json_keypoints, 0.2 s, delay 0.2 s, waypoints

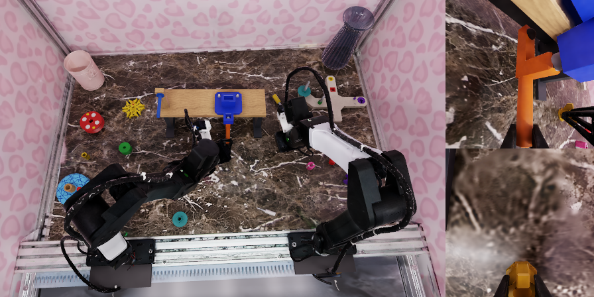R 331 -232 23, 22 4 -97, 21 -98 1, 23. L 325 -31 60, 66 -55 -51, -3 -70 71, 14. Camera 5 -2 879, 34 -1 -94, -4 -100 0
{"right": {"points": [303.7, -237.0, 139.5, 325.9, -210.9, 22.4, 335.2, -253.3, 22.8]}, "left": {"points": [245.4, 34.4, 122.0, 324.2, -43.2, 72.4, 325.2, -19.5, 48.4]}}

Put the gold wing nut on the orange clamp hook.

{"right": {"points": [303.5, -236.3, 139.5, 327.2, -216.0, 22.6, 333.8, -246.5, 22.8]}, "left": {"points": [245.9, 33.1, 133.6, 325.6, -38.3, 78.5, 326.2, -24.1, 64.5]}}
